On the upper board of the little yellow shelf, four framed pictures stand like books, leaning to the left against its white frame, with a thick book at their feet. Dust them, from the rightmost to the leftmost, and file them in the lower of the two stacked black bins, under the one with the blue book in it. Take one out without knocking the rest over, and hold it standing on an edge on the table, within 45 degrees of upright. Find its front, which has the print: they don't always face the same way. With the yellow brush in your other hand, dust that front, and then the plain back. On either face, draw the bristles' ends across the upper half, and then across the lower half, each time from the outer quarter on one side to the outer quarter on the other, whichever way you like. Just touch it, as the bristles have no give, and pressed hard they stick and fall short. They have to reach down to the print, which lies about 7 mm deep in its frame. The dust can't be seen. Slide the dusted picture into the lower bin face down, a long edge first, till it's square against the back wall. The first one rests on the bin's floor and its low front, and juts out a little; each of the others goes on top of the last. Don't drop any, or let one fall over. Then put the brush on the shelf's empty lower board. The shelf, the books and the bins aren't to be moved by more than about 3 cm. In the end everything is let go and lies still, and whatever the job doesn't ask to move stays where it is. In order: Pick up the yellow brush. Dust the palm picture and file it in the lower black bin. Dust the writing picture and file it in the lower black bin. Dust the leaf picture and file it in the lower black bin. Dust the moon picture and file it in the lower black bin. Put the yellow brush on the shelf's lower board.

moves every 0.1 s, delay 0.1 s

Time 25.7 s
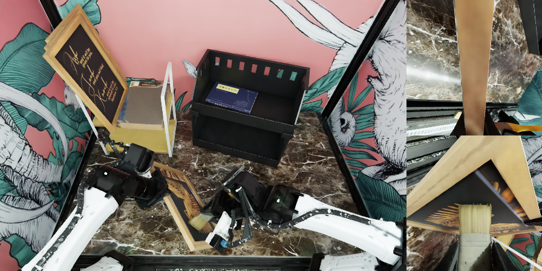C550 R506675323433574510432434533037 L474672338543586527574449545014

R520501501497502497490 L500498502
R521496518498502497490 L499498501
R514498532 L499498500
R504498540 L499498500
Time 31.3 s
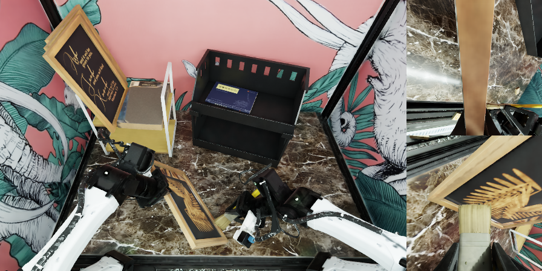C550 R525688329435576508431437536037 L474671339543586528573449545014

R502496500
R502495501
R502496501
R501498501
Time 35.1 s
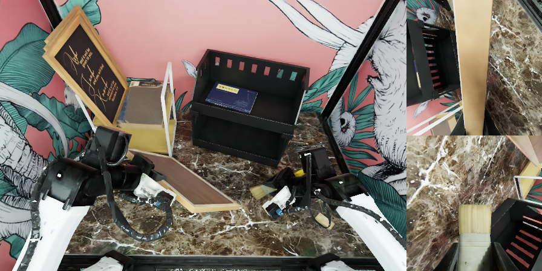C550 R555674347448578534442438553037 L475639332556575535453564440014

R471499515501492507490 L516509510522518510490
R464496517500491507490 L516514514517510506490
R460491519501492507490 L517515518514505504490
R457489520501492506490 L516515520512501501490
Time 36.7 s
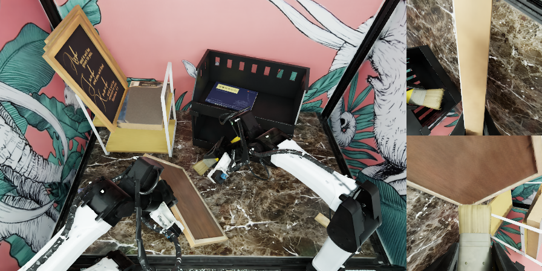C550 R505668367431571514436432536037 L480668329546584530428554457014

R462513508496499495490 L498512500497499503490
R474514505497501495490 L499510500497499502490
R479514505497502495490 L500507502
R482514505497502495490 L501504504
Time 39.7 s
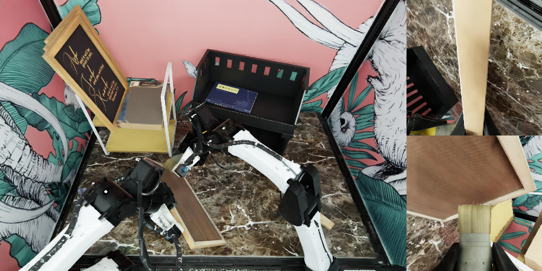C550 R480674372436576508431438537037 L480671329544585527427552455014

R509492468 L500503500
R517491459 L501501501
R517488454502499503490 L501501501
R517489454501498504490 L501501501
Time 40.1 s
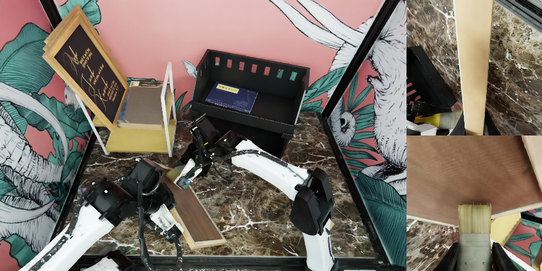C550 R484677363438578510430440538037 L480671328544586527428552454014

R517491455501498504490
R517493455500497504490
R517494455500497504490
R518495453499497503490
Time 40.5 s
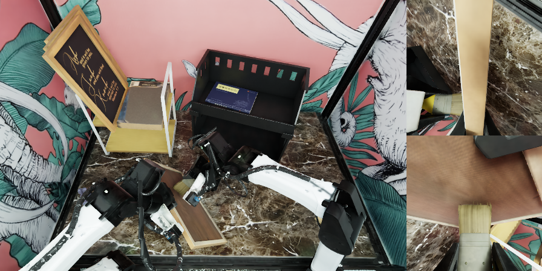C550 R492677352437577512431438537037 L480671329544586527428552454014

R519496452498497503490
R519498452498497502490
R520500452498497502490
R521501451497497502490
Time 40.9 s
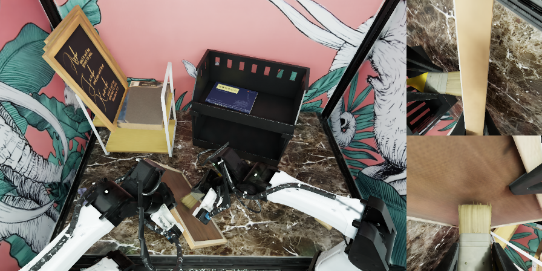C550 R499676340436576513432437536037 L480671329544585527428552455014

R522503451496497501490
R522504452496496501490
R522505453496496500490
R519503462495496500490
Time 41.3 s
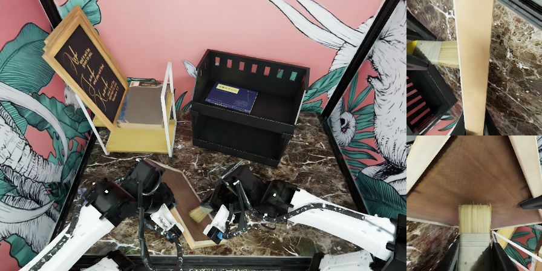C550 R506676328435575515433435535037 L480671329544585527428552455014

R517501471495497499490
R516496492495497499490
R518490510496497499490
R511492526497497500490
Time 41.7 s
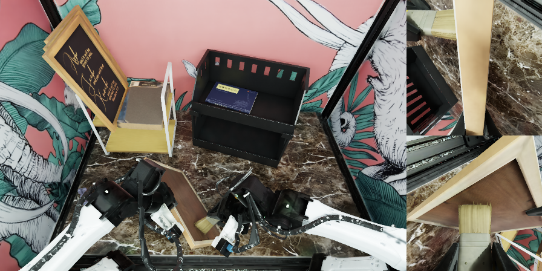C550 R511676322436576512432436536037 L480671329544585528428552455014

R501493536499497501490
R491498536500494502490
R487503535500494502490
R485502536501494504490
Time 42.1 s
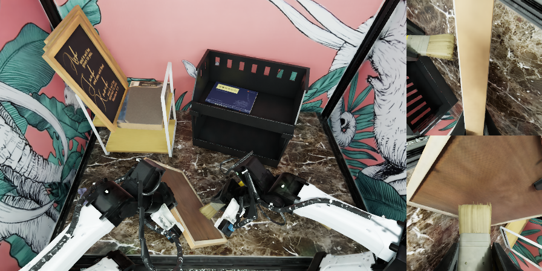C550 R514678335439578511431440540037 L480671329544585528428552455014

R482499537503494505490
R479498539504494506490
R478498540504495506490
R478499541504495506490
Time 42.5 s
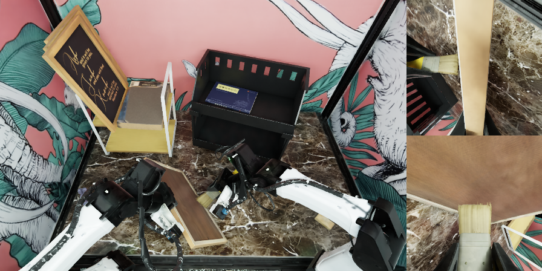C550 R510683346439579509430441540037 L480671329544585528428552455014

R478500542503496506490
R479500542503496506490
R479500541503496505490
R479502540503496505490
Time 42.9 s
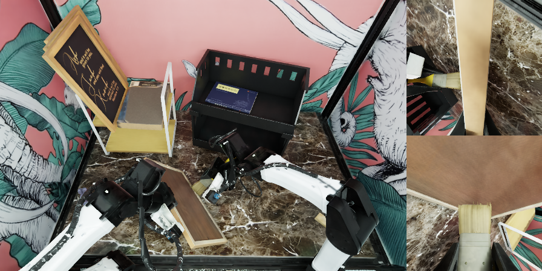C550 R505687360439578509430441540037 L480671329544585528428552455014

R479503540503496505490
R479505539502496505490
R477507537502496504490
R475508535502496504490
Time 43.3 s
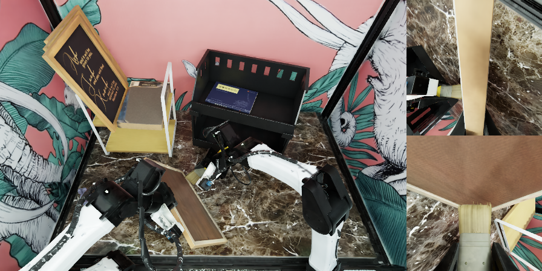C550 R499691373438578510431439539037 L480671329544585528428552455014

R474506520501496504490
R474504508501497503490
R480498492500497503490
R482492483501498504490
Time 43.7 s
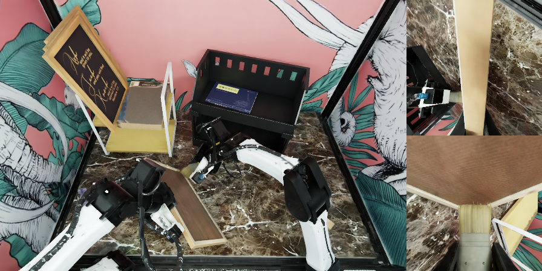C550 R493697380438577510430439538037 L480671329544585528428552455014

R493489473501498503490
R506489466501499503490
R513491455
R516492450500497502490
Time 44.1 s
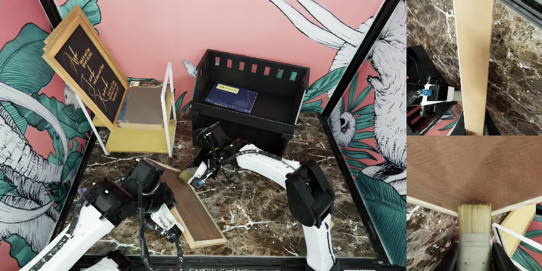C550 R493697374437577511431438538037 L480671329544585528428552455014

R516495451499497502490
R517496452499497502490
R517498452498497503490
R518498451498497502490
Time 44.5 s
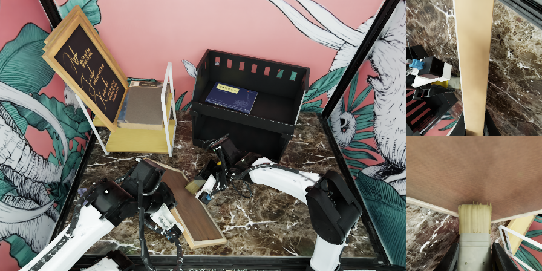C550 R500696362437576513432437537037 L480671329544585528428552455014

R518499450497496502490
R518499451497496502490
R519501451497496502490
R520503450496496502490
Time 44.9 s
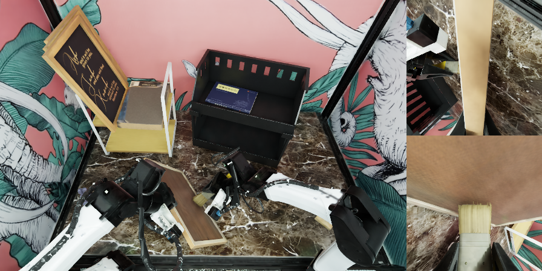C550 R508696350437576514432436536037 L480671329544585528428552455014

R521503449496496502490
R521504449495496501490
R521505450495496501490
R521506452495496500490
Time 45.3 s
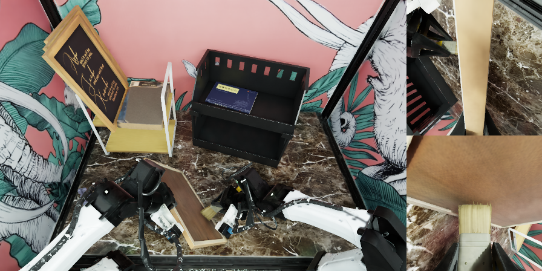C550 R515696338435575515433435535037 L480671329544585528427552455014

R520504460494496500490
R518502470494496499490
R518493486494497499490 L501491501
R520483499495497499490 L500481501
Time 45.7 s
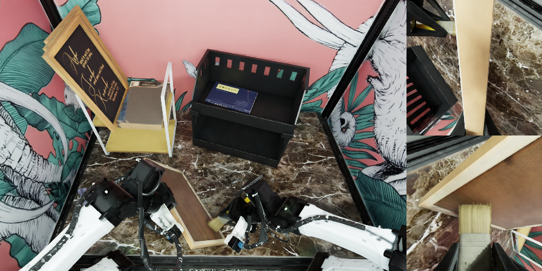C550 R521696329435575513432435535037 L480671329544586528427552455014

R526474507497500501490 L500468500
R530467509499502502490 L501456499
R533467503499505502490 L504452502506498496490
R536472498498507502490 L508450508510495493490
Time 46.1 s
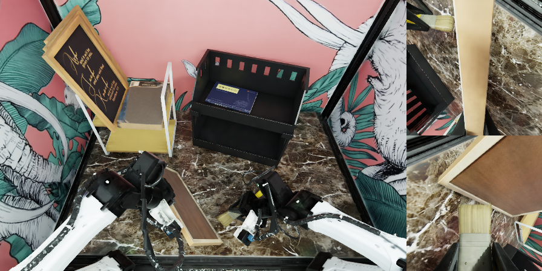C550 R530691332437576515434437541037 L478666329538589525425545452014

R538477496496511501490 L513457514514491492490
R540480495495514501490 L515462519517487491490
R540482495495516502490 L522465524520483488490
R541483496495519502490 L528463530523480484490
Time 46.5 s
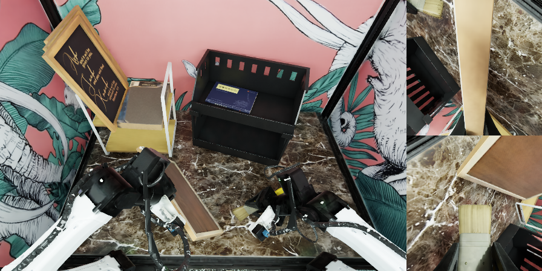C550 R543685334440576524442437551037 L480659330534587534426548452014

R540485497494521503490 L537462534525478478490
R539487499493522503490 L543464535526477474490
R538487501493523503490 L548470532525477472490
R537486503494522504490 L551471530525477470490
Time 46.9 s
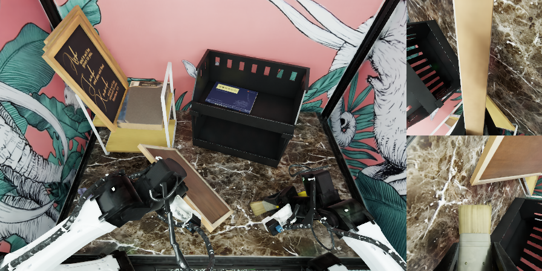C550 R557681335447576537458438566037 L488657334533578552436559452014

R535487503494522505490 L552474528524477469490
R533487503495521506490 L551475526524476467490
R529486502496518506490 L548478524524476467490
R526486502496516507490 L544480521524477467490
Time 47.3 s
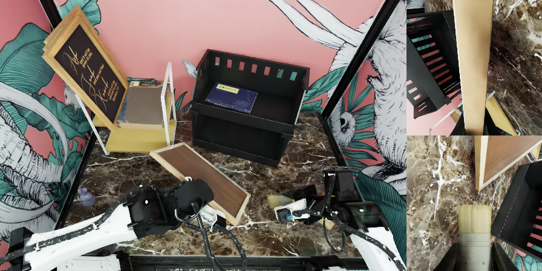C550 R571679338457578546479442579037 L502662337533566568448573455014

R515487500498509506490 L531473519520481470490
R510490499498506506490 L525471517518483471490
R506492498499503505490 L521469515516485472490
R507491499499503505490 L520474513516486474490
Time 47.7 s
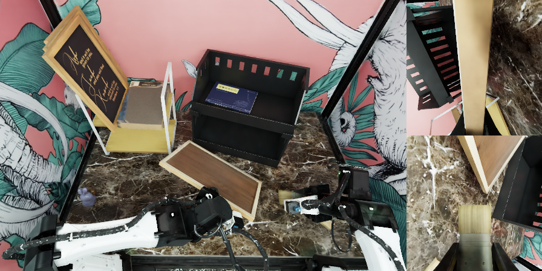C550 R578677339462578550494444583037 L511667339531553579461583459014

R505490500500502504490 L519478510513488477490
R502490500500501503490 L516478508512489479490
R500491499501500503490 L513474508511490479490
R500492499501500503490 L510473507510491479490
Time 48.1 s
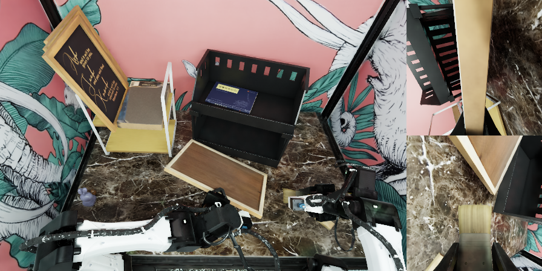C550 R581677340464578551499445584037 L516671340529546584469588463014

R501492499501500503490 L508474507509491481490
R500492499501499503490 L508476507509491482490
R499492500501499503490 L509478506509492483490
R498492500501499503490 L507477505508493483490
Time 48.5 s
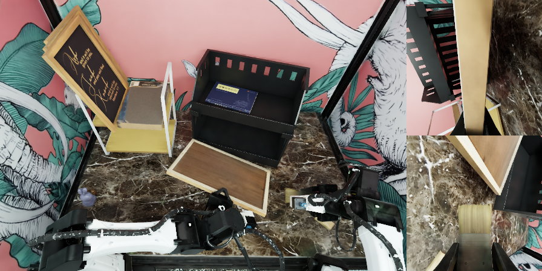C550 R583677340465578551502446584037 L519672340529542586474590465014

R497492499501498503490 L505475505507493484490
R497492499501498503490 L503472505507494484490
R496492499501498503490 L502472506507494484490
R495492499502497503490 L502472505506494485490
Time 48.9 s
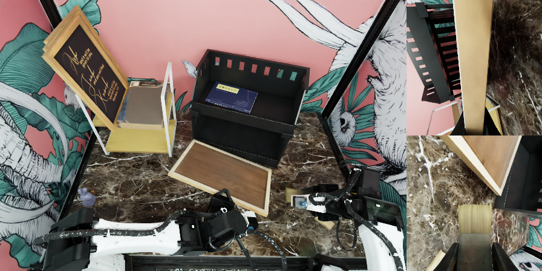C550 R584677340465578551503446584037 L520673340529540587475591466014

R495492499502497502490 L501473505506494486490
R496494499502498502490 L501475504505495487490
R497496499 L502478504505496488490
R499499499 L502481502503498490490
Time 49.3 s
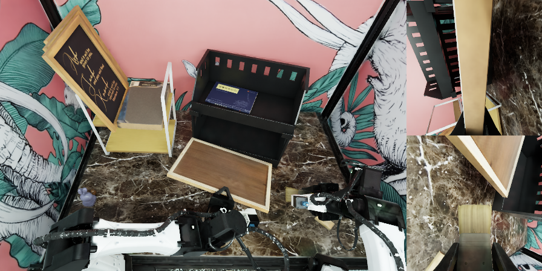C550 R583675340463577552503445584037 L520670341527536589481593468014

R500499500 L502485501502499493490
L502490500501500495490
L502495500
L502499500
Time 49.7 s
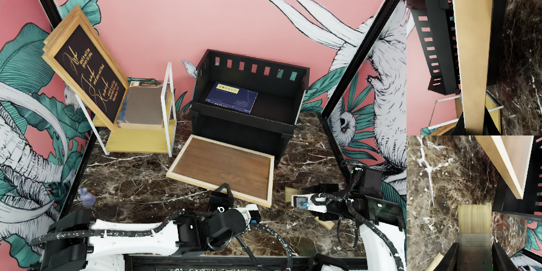C550 R583675339462577552503445584037 L520666341527531591489595471014

L502501499
L502501499
L501501499
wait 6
L505504504496502502490
L508506508494502504490
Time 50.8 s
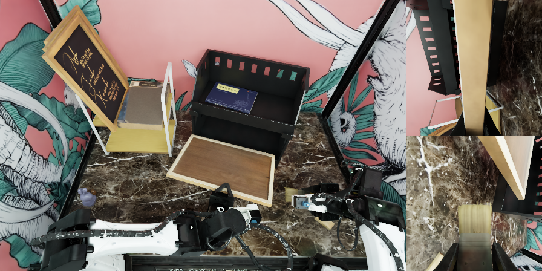C550 R583675339462577552503445583037 L520666341528531591490595471014

L515501520496503500490
L521499531500503496490
L521501531502503496490
L523506533503503497490
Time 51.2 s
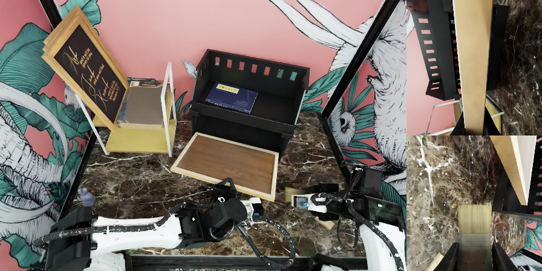C550 R583675339462577552503445583037 L523665347530533589491594468014

L525507535503504496490
L525507539503504495490
L524508542504503495490
L524507542504503495490
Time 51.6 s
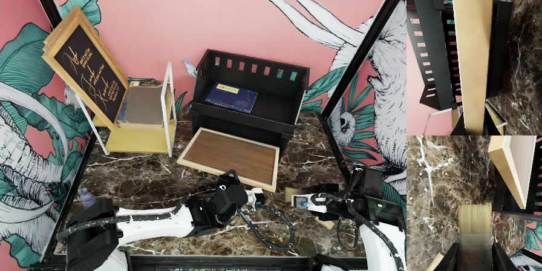C550 R583675339462577552503445583037 L527671357530533589489594469014

L526506542504504494490
L525507543504504494490
L524508543504504494490
L523509543504503495490
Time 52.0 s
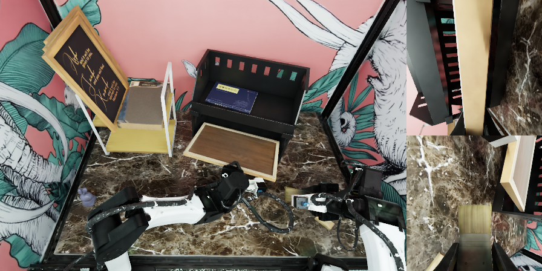C550 R583675339462577552503445583037 L531677370530533589489594469014

L523509543504503495490
L523509544504503495490
L522509544504504495490
L521509544504504495490
